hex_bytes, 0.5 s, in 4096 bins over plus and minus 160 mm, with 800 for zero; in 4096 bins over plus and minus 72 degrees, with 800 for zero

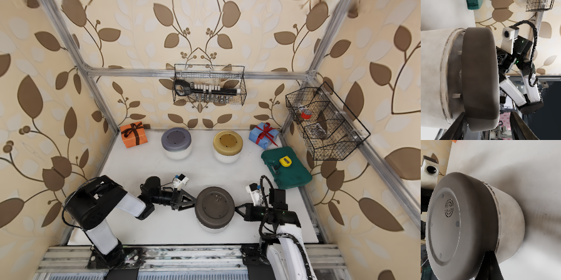R 134 759 275, -75 56 35, 65 72 23, 0. L -56 732 293, 99 9 -12, 8 -99 -8, 49. Camera 863, 2 75 66, 100 -2 0

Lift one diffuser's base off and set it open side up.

8087CC82880B7EC7A7FFF8327C48A587182F7857BB
